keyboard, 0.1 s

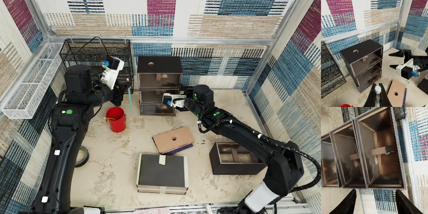R 97 591 583, -45 28 85, 17 -91 39, 60. L -99 444 474, 63 25 73, 76 -1 -65, 4. Camera 888, 2 77 64, 100 -3 0

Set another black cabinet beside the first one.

R> a5 f2 w5 i2 q1 l2 L> x4
